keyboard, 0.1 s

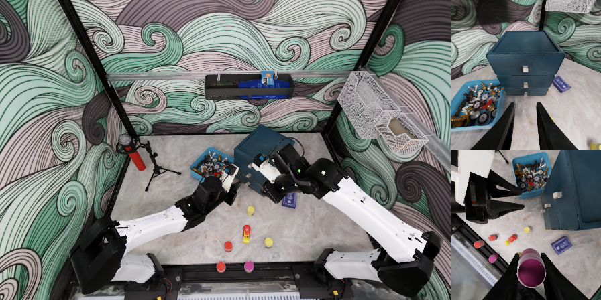R 133 612 355, -34 87 36, 73 0 69, 33. L 33 673 423, 60 34 72, 77 0 -64, 32. Camera 871, -1 76 65, 100 1 0

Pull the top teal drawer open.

R> x33 L> x1
